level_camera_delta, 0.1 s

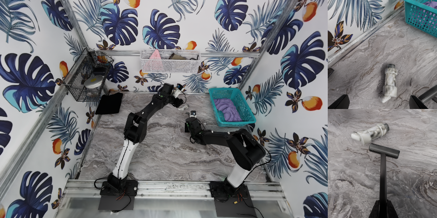R 196 816 526, 3 58 81, 100 -2 -2, 9. L 115 740 686, 61 59 53, 65 1 -76, 71. Camera 881, 1 78 63, 100 -1 0

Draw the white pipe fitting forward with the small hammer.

R496525499508508503491 L528525507500514498499
